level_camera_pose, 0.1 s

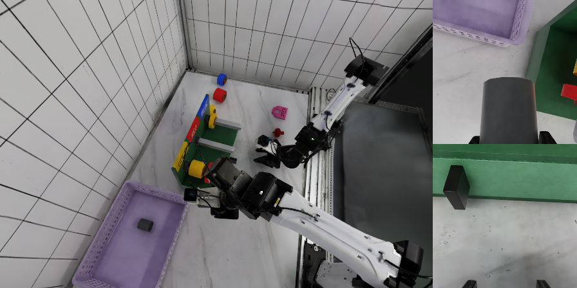R 170 749 382, -76 61 22, 27 -1 96, 46. L -9 605 154, -42 90 14, 5 -13 99, 38. Camera 798, 0 86 50, 100 1 0
R543687346424561522527499596046 L498651289458590514505487599038

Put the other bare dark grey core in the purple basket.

R532683336410534527529502596046 L481656286449586510510494599000
